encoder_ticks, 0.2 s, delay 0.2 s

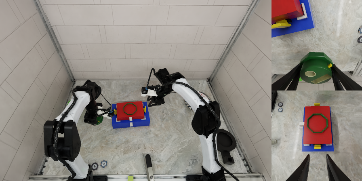R joints 24 127 122 -71 -33 -66, 403 -28 159, -5 58 -81, 100 8 -1, 40. L joints -1 97 81 -73 0 95, 308 288 135, 2 0 -100, -99 13 -2, 72. Camera -122 66 886, 65 -1 -76, -1 -100 1
2319,3498,3431,1244,1669,1292,40,2032,3149,2966,1222,2050,3124,72

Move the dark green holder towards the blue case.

2319,3498,3431,1244,1669,1292,40,1963,3031,2816,1251,2045,3167,66
